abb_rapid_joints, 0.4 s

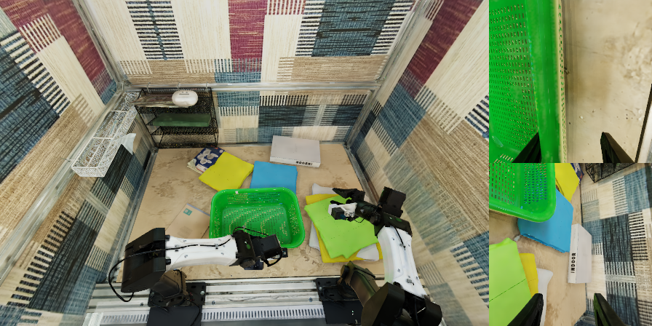R joints -27 54 38 -29 -55 -111, 275 -291 199, 73 54 -42, 52 -4 85, 49. L joints -76 87 55 -42 -17 18, 119 16 79, 31 -18 -93, -95 1 -32, 55. Camera -112 60 890, 63 -1 -77, -3 -100 -1
T_ROB_R: MoveAbsJ [-27.5,54.0,37.5,-28.9,-55.4,-110.6], vmax, fine, tool0;
T_ROB_R: g_MoveTo 49.3;
T_ROB_L: MoveAbsJ [-76.2,87.0,54.6,-42.2,-16.7,18.2], vmax, fine, tool0;
T_ROB_L: g_MoveTo 54.6;

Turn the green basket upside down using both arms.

T_ROB_R: g_MoveTo 50.0;
T_ROB_L: MoveAbsJ [-76.8,86.2,54.6,-42.8,-17.4,18.2], vmax, fine, tool0;
T_ROB_L: g_MoveTo 55.0;
